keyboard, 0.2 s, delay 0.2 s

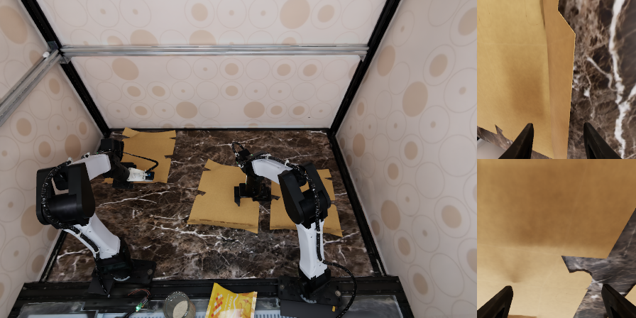R 62 865 467, -4 99 -9, 100 4 5, 93. L -426 841 553, 1 94 33, 0 33 -94, 51. Camera 887, 1 78 62, 100 -1 0

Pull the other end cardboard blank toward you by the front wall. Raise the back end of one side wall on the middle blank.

R> f5
